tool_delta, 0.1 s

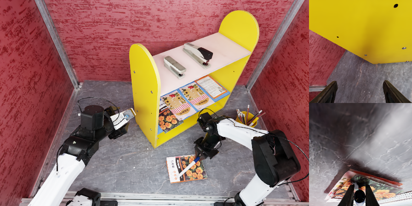R 232 836 355, -23 95 -20, 63 -1 -78, 15. L -124 613 433, 41 47 79, 51 60 -62, 68. Camera 871, 1 77 64, 100 -2 0

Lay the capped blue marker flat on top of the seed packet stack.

R500500500500500500485 L500500500500500500501
